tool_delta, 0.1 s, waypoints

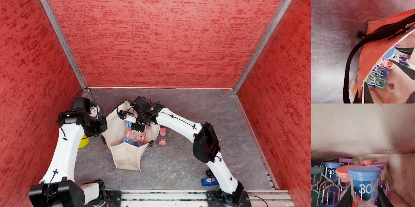R -107 759 458, -50 85 18, 19 -10 98, 35. L -237 682 397, 24 88 41, 92 -34 20, 2. Camera 888, 2 77 63, 100 -2 0

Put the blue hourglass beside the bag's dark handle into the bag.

R495501519505502498495 L500499500500499501498
